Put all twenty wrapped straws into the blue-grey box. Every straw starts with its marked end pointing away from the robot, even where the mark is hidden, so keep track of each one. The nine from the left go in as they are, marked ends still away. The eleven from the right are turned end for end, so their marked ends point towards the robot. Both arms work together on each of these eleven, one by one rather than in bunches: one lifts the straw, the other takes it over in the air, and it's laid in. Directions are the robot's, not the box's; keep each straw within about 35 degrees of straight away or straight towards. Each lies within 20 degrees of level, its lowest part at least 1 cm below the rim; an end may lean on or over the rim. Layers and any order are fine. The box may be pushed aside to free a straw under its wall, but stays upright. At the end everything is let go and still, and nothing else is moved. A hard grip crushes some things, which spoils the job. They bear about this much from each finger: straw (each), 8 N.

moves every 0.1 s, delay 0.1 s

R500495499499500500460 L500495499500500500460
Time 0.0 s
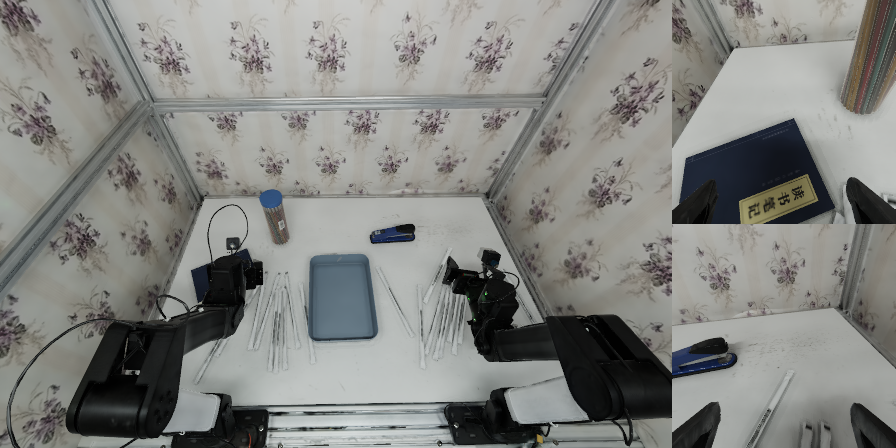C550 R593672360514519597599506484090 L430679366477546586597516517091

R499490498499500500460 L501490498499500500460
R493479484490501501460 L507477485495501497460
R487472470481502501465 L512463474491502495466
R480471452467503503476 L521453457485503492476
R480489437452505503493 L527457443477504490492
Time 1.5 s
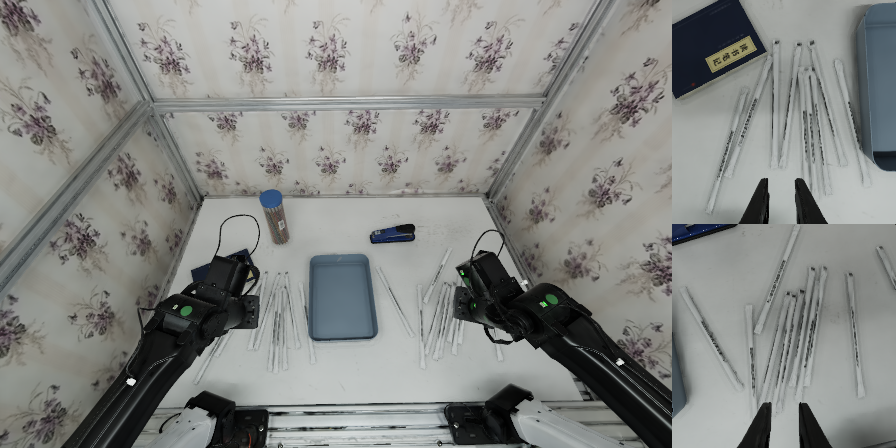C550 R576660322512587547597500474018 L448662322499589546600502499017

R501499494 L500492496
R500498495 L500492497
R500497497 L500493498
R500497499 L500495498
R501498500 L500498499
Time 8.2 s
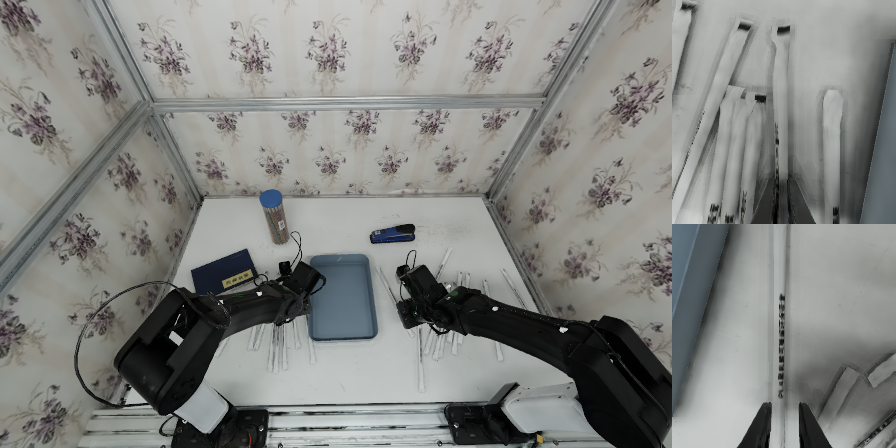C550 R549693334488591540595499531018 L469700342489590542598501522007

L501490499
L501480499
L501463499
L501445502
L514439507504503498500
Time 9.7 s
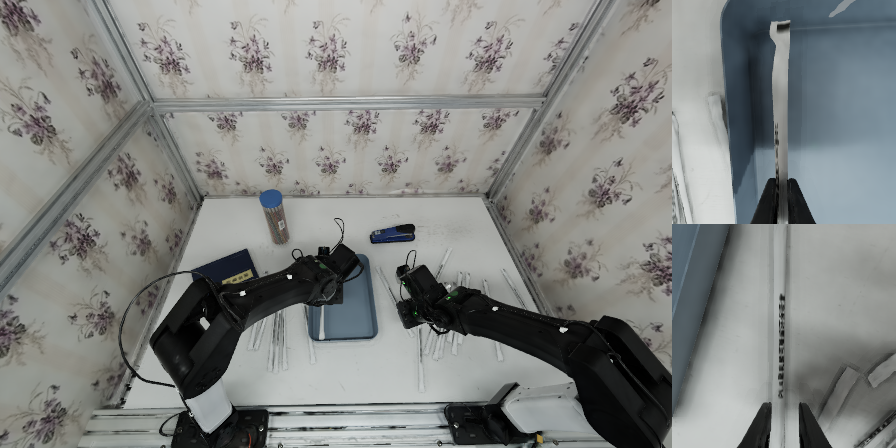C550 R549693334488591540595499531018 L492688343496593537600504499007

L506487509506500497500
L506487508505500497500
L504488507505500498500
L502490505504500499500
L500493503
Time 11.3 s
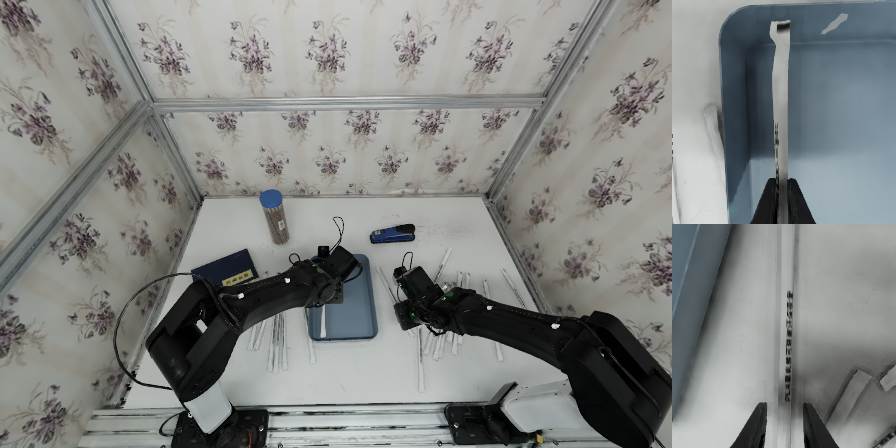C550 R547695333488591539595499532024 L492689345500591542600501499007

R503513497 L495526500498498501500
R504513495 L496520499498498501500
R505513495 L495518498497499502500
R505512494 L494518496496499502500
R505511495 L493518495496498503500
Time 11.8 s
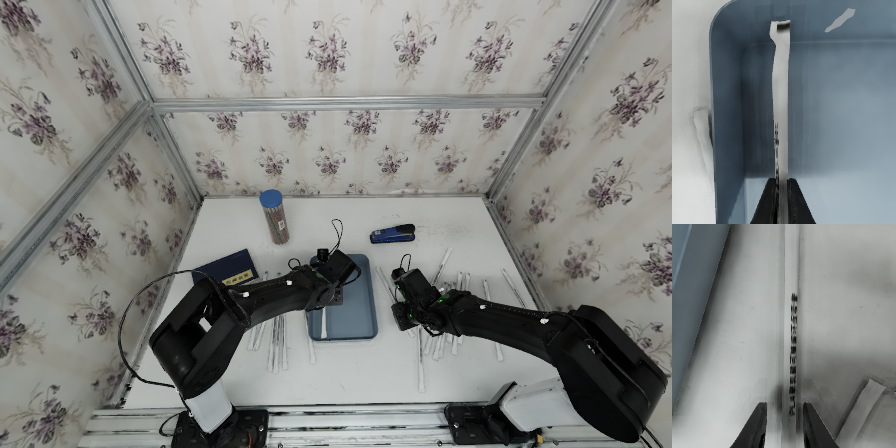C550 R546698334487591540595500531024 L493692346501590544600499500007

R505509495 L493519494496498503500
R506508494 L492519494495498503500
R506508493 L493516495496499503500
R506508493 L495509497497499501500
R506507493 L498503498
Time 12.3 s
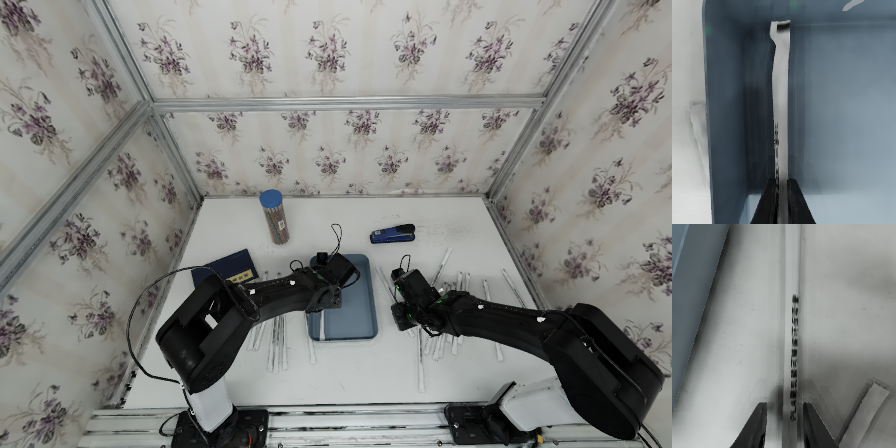C550 R546699334487591540595500531024 L491696345498591542600502500007

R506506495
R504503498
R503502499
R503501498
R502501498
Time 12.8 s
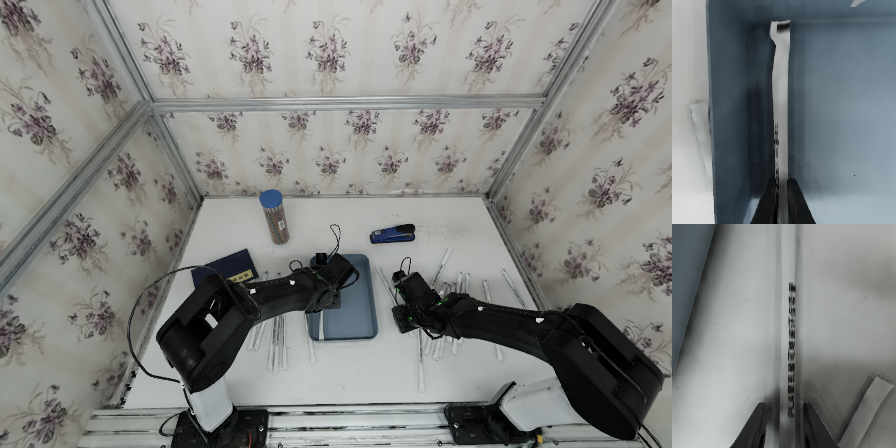C550 R547700333488591540595500530024 L490697345498591541600502501007

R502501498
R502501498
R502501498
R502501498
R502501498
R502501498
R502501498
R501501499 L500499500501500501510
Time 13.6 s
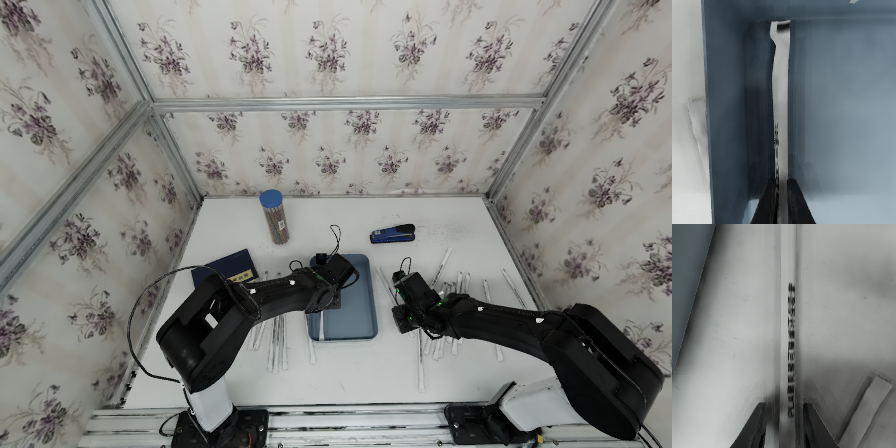C550 R547700333488591540595500530024 L491697345498591541600501501007

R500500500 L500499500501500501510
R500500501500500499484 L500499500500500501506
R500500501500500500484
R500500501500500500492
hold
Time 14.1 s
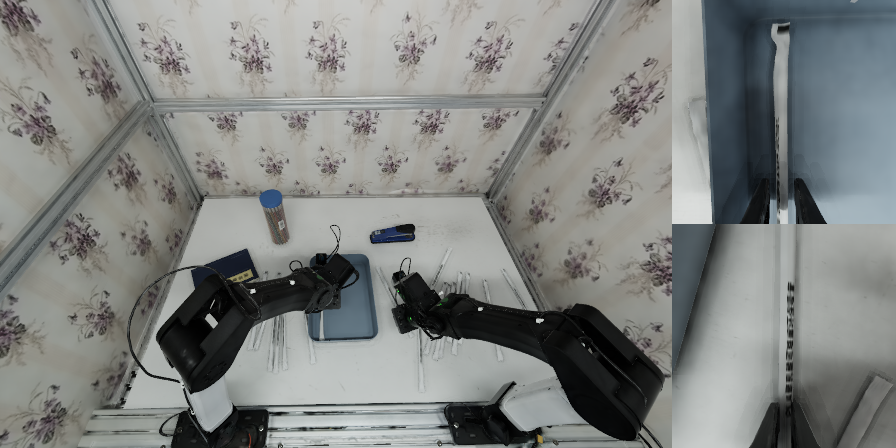C550 R547700333488591540595499530007 L491697345498591540600502501016

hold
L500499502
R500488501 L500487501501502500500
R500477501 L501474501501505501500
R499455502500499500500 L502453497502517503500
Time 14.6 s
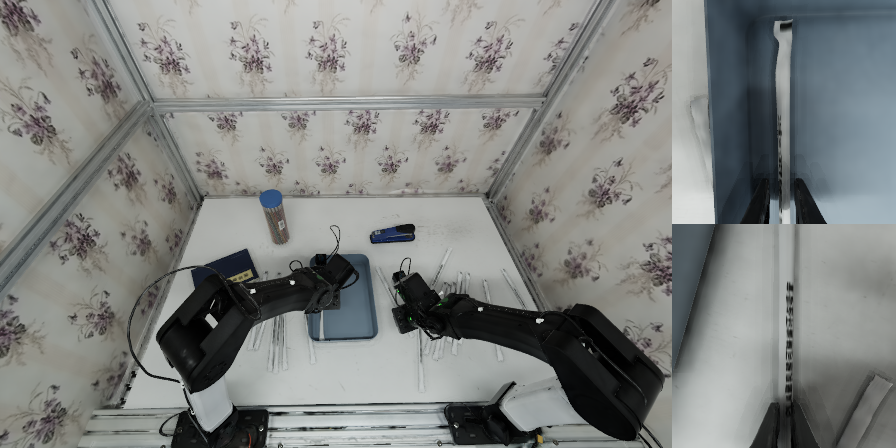C550 R548700332489591539595499530007 L490697344497592540600503501016

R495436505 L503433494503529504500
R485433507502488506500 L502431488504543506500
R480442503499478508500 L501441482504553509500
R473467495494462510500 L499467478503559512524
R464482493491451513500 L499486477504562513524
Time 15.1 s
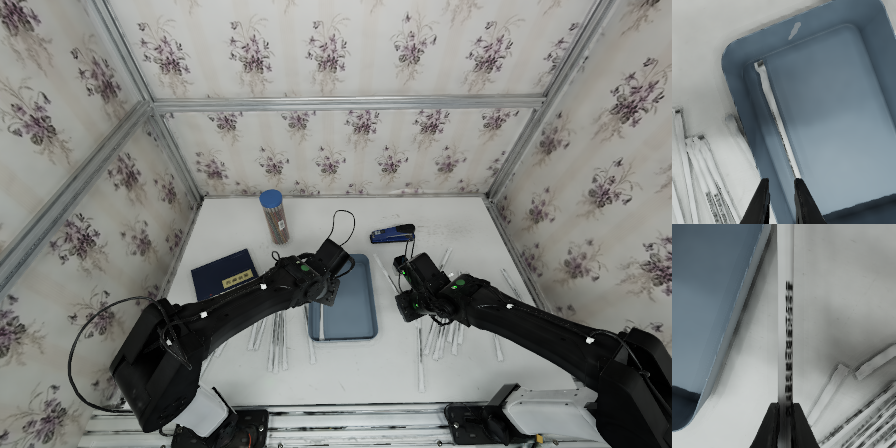C550 R545681334484591537592500540007 L490675342508589544592510463022

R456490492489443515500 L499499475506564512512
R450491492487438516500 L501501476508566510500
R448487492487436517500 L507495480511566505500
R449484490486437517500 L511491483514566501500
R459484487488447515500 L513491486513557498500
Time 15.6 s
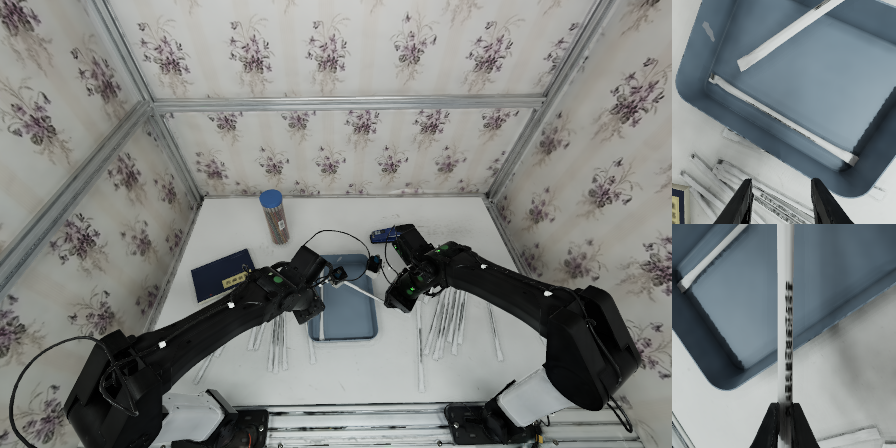C550 R534681333463593505556518581007 L485676334521591536549522415040

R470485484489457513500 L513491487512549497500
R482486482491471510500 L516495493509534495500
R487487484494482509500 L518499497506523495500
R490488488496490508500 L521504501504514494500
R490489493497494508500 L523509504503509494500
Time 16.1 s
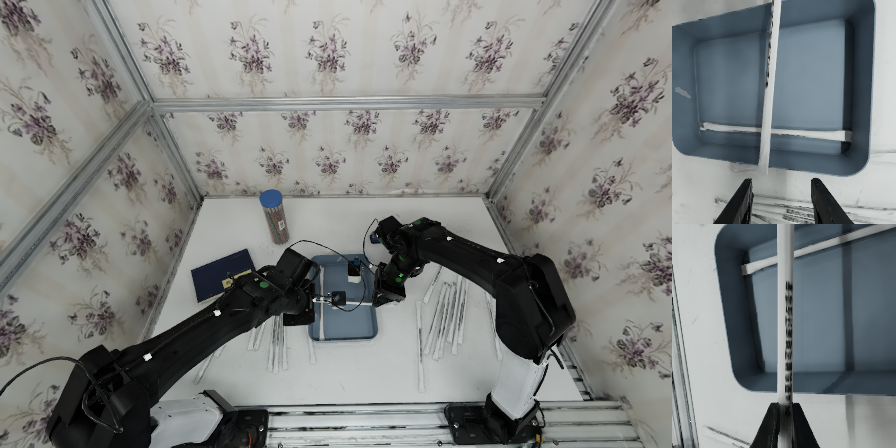C550 R526680332461589475512532594007 L487676331537588529501531405040

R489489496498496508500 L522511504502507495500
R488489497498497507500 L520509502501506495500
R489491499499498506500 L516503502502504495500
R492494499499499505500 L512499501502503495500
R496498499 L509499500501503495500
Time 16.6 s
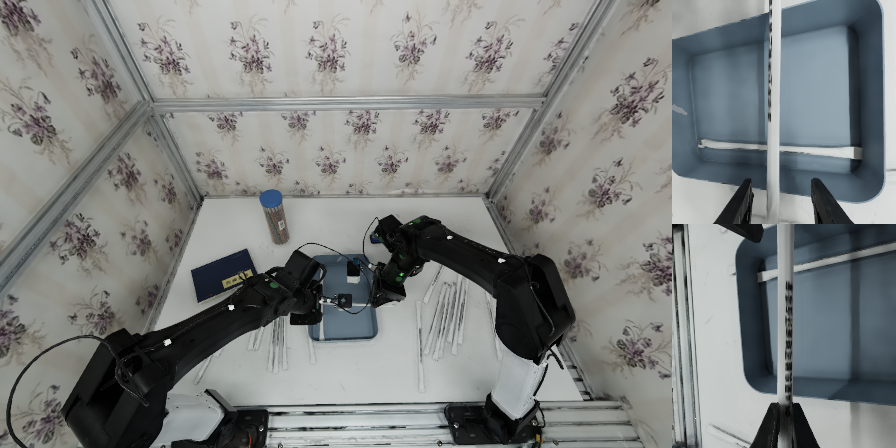C550 R524678331458586472506533594007 L491679332539588529497532405040

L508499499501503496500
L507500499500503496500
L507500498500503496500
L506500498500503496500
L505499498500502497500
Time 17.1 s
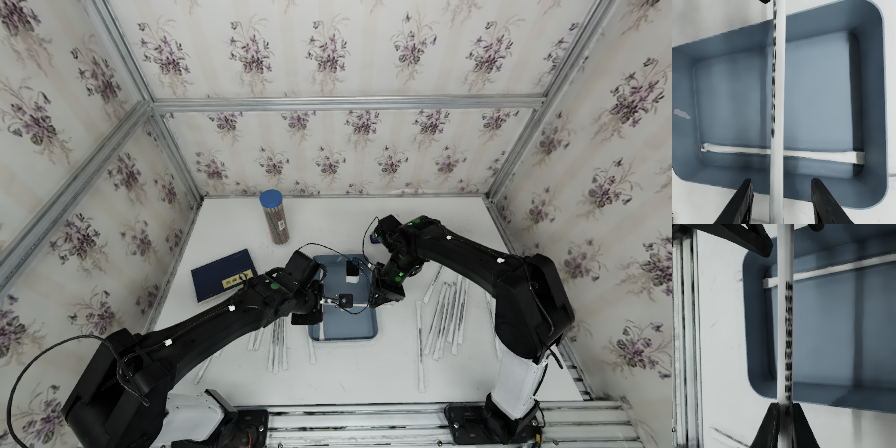C550 R523677331456585471505534594007 L492679333541587529497533406040

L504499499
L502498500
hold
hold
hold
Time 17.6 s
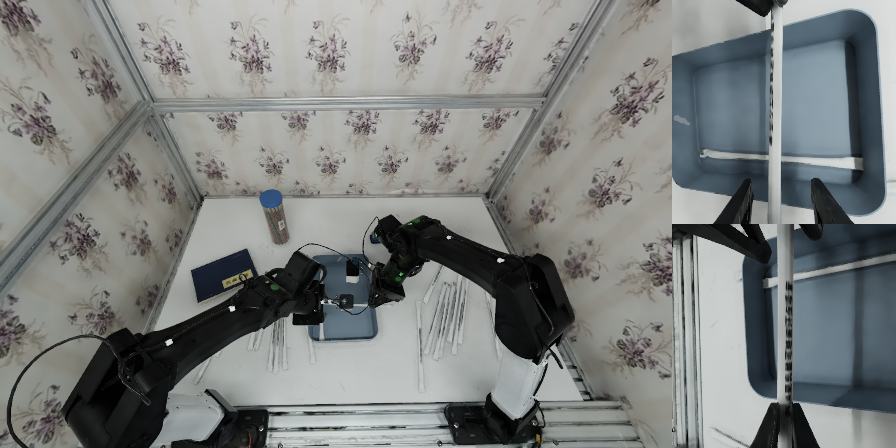C550 R523677331456585471505534594007 L493679332543586528497533406040

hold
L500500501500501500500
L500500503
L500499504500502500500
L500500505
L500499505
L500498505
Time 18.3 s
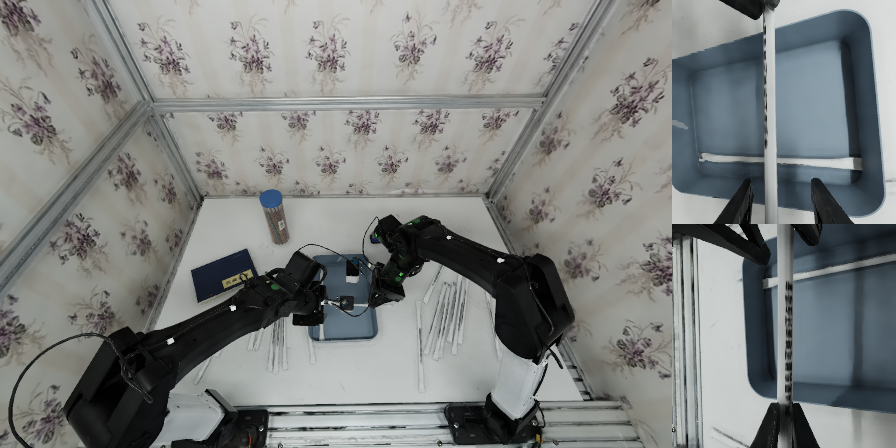C550 R523677331456585471505534594007 L493680332544586527494533406040

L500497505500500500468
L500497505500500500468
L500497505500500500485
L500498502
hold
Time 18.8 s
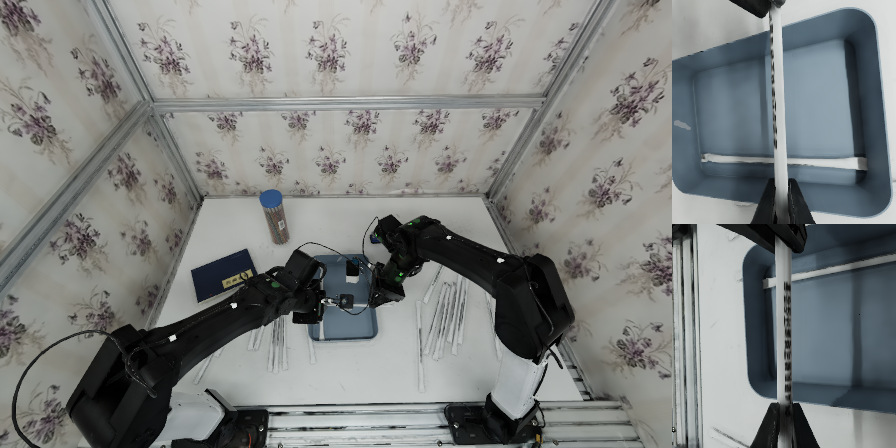C550 R523677331456585471504534594007 L493680333544586527493533406007

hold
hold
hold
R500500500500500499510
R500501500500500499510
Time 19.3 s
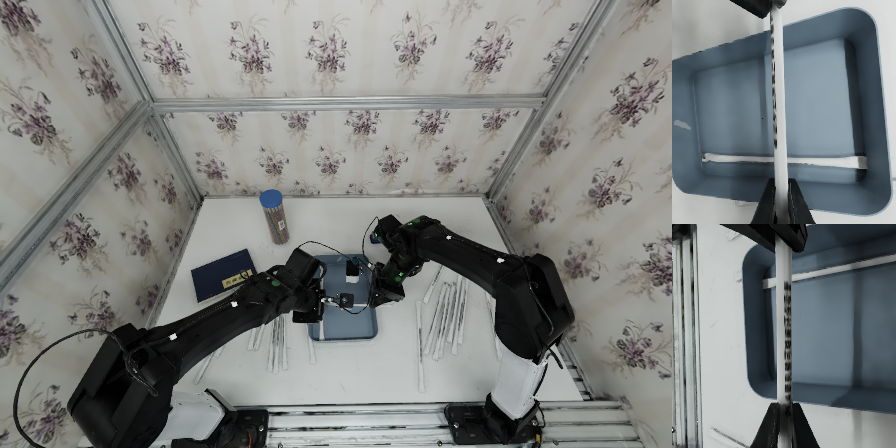C550 R523677331456585471504534594009 L493679333543586526493532406007

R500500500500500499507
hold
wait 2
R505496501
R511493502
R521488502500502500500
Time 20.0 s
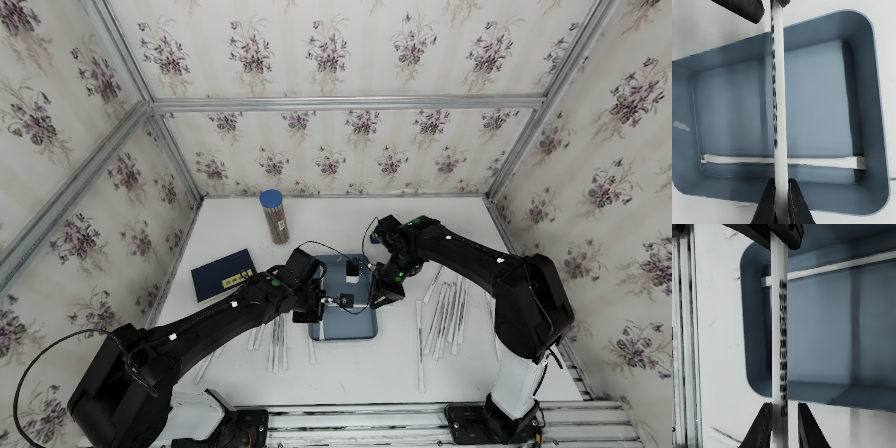C550 R523678331457585471505534594016 L493679333544586526493532406007

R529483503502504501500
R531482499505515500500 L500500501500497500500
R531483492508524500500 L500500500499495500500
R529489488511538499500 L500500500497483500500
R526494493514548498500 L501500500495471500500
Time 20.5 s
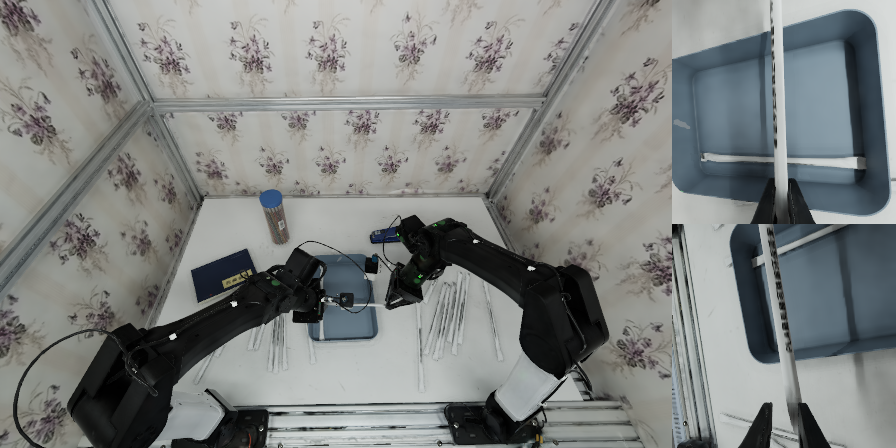C550 R533675330455586477518534592017 L493679333544586526494532405007

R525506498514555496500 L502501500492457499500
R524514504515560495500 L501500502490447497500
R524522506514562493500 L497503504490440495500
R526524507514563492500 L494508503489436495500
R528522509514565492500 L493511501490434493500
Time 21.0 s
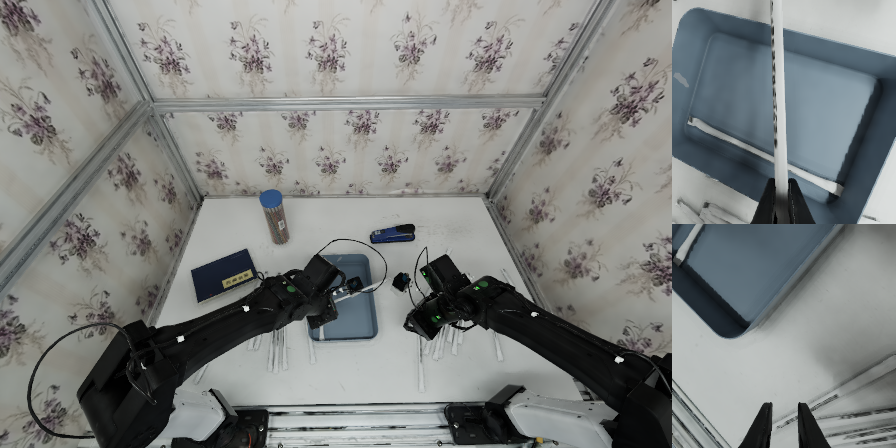C550 R546683318466593516576517563017 L496679332530588536543521412007

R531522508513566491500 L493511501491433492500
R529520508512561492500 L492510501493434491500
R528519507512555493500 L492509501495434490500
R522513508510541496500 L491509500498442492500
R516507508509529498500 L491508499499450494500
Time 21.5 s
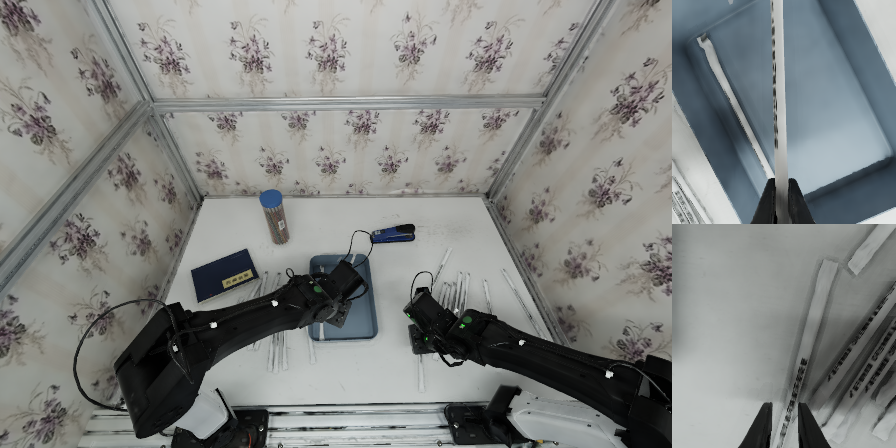C550 R555693315497594534600500508017 L497682332511591539590507458007

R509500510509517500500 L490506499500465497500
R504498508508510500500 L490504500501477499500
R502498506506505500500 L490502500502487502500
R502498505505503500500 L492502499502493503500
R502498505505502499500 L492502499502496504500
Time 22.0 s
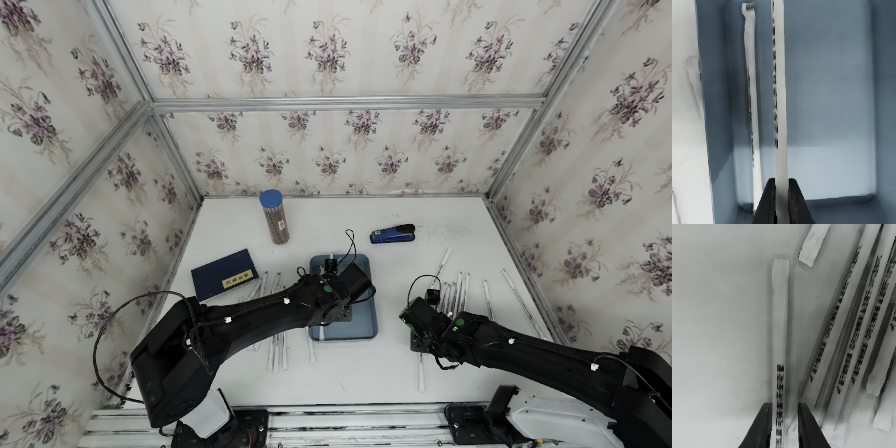C550 R558695316508593537599498484017 L498684332503591540600498498007

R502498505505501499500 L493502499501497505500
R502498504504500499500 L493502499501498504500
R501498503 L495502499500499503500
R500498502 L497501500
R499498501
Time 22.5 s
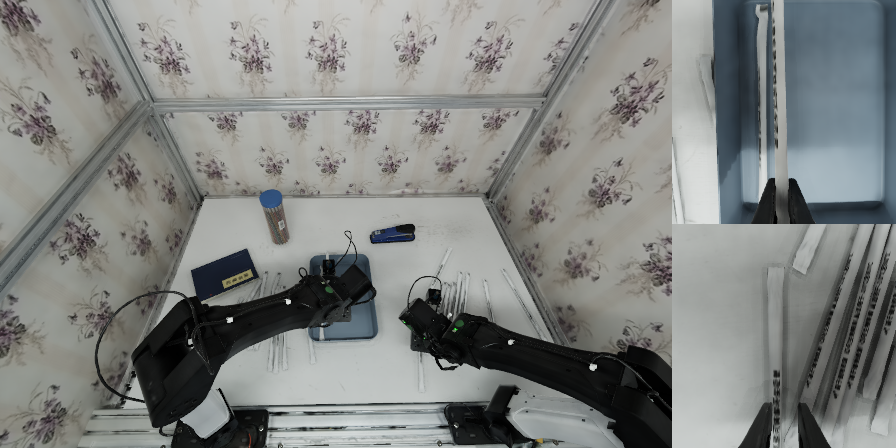C550 R559695317510591540598497482017 L496684332498591542600501502007

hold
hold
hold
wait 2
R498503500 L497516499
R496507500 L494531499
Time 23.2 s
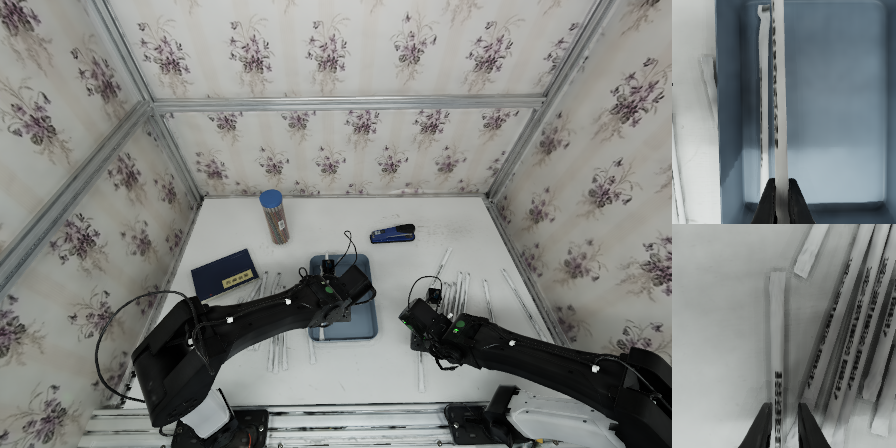C550 R559695317509591541598498483017 L496684332498591542600501502007

R495511500 L492539498
R496515500 L494537500
R498513500 L500522504502501498500
R498510501 L504511507503500496500
R498507502 L504504506503500497500
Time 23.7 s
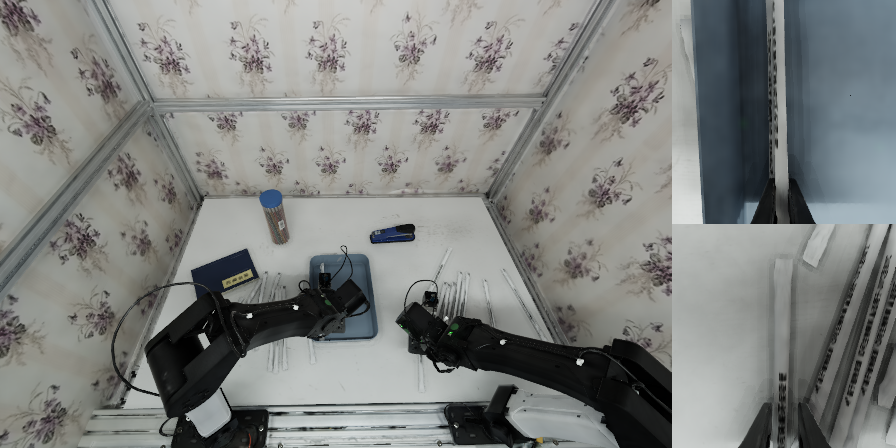C550 R558699317509591541599497484017 L492697330495592540600505501007

R498506502 L502502504
R499505501 L499503502
R500504500 L498503501
R501503500 L497503501
R501503500 L497503501
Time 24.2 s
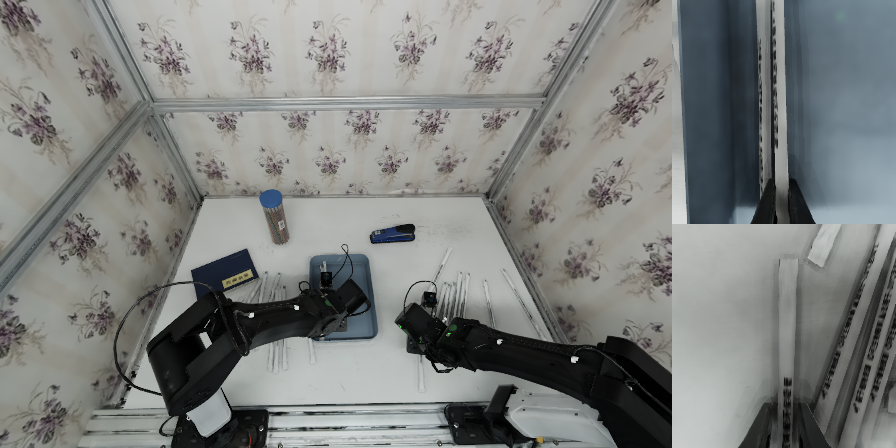C550 R557700317508591541599498484017 L494697331497591541600502501007

R501503500 L498502501
R501502500 L498501501
R501502499
R501502498
R501502498
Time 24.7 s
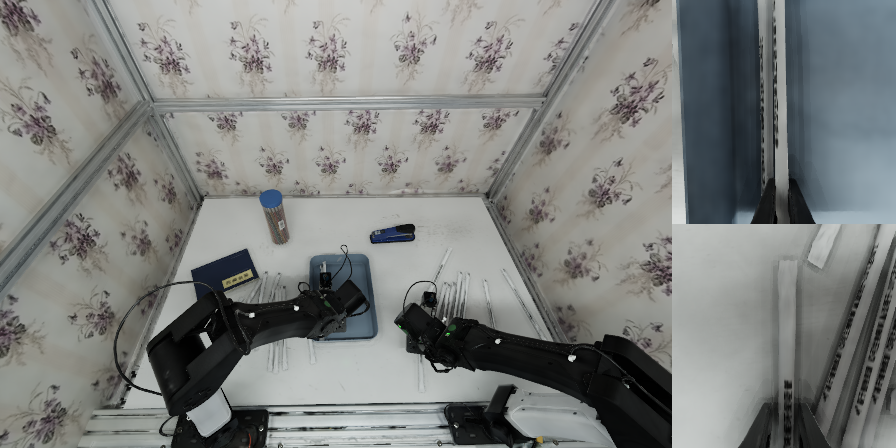C550 R557700318508590542599499483017 L493698331497591542600502501007

R501502498
R501502498
R501502498
R501502498
R501501499 L500500500500500500511
R500500500 L500500500500500500511
R500500500498499500491 L500500500500500500506
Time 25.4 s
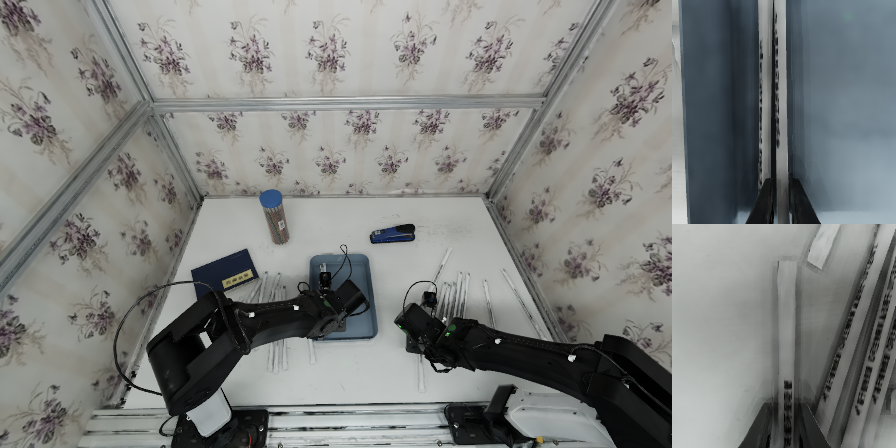C550 R557700318508590542599499483017 L493698331497591542600502501014

R500500500498499500491
R500500499
hold
hold
hold
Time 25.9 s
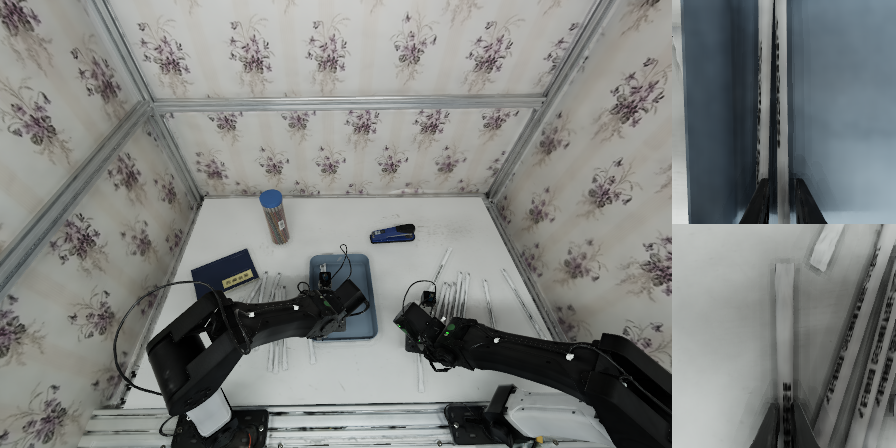C550 R557700318508590542599499483007 L493698331497591542600502501017

R500488499 L500487499499503500500
R499476499 L500474499499505501500
R494455501499492502500 L500451499500517503500
R487438505501486505500 L502429501501529503500
R478439509501471508500 L502426501502542505500
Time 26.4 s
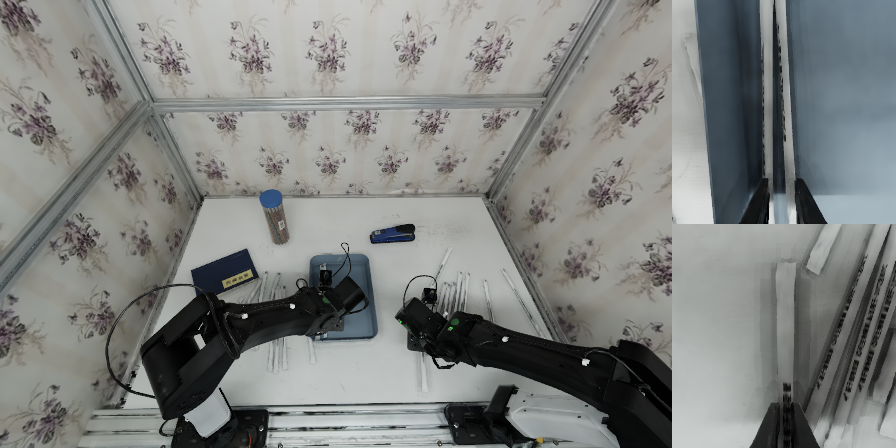C550 R556693318507591540599498486007 L492692331497591541600506493017

R472450508500459508500 L499437497502552508500
R466473507497448508500 L496465492503559512514
R458486507496441509500 L497483490503563513514
R452491509496437512500 L500492491506565511507
R446490512496434515500 L503494493508566508500
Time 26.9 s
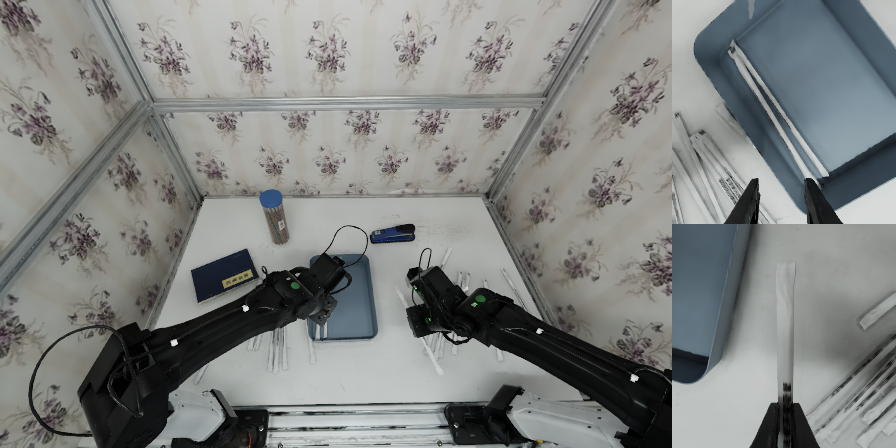C550 R549680322484593534596507526007 L489675332511590542582516445031

R444486513496433517500 L507491496511566503500
R444484512496433518500 L510487497513566500500
R449485506494435516500 L513486497513559497500
R455487501492438514500 L515486496512552495500
R467488495493450511500 L516487496509538494500
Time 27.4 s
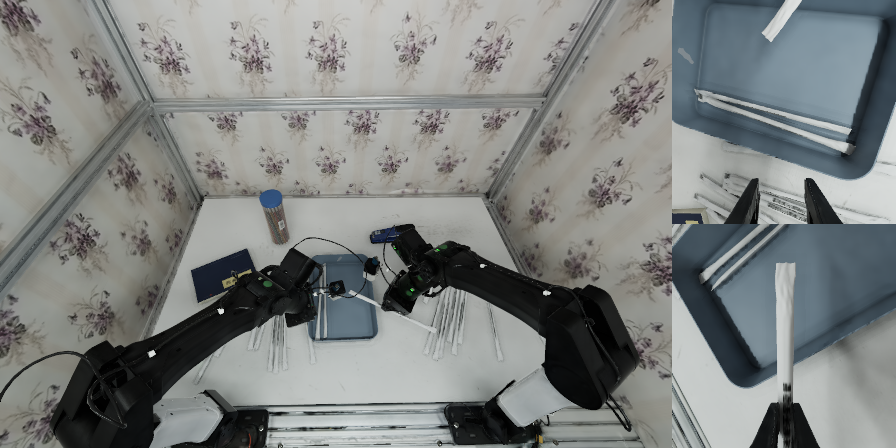C550 R532680330459591499551525582007 L484676332528590533524526407031

R478489490493462509500 L516487496507526494500
R490489483494476506500 L519492498505516493500
R494489484496485505500 L521497500503510493500
R495491486497491505500 L524503502502506493500
R493492490497495504500 L525509504501504494500
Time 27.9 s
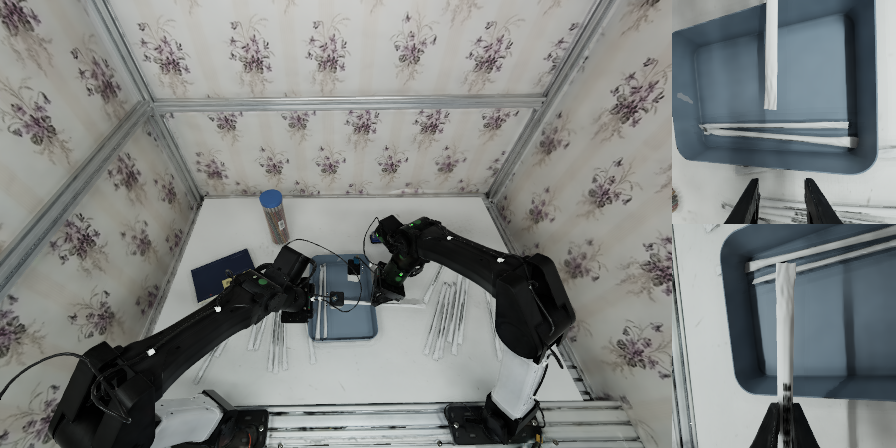C550 R525680332459588475510532594007 L486676333538588528496532405031

R492492493498497504500 L523507502501504494500
R492492494498497504500 L519502503501503494500
R492493495499498504500 L515495503501501494500
R495495497499499503500 L513494502501501494500
R497498499 L512493500501501495500
